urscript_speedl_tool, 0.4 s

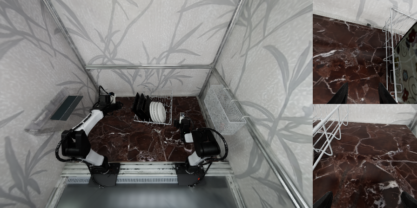R 219 829 503, 7 44 90, 100 -8 -4, 94. L -322 700 575, 24 66 71, 94 -33 -2, 43. Camera 905, -1 77 64, 100 1 0

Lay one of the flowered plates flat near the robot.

speedl(in_tool([0.000, 0.000, 0.000, 0.00, 0.00, 0.00]), a=5) # right
rq_move(0) # right
speedl(in_tool([0.057, 0.134, -0.009, -0.48, -0.46, -0.17]), a=5) # left
rq_move(156) # left
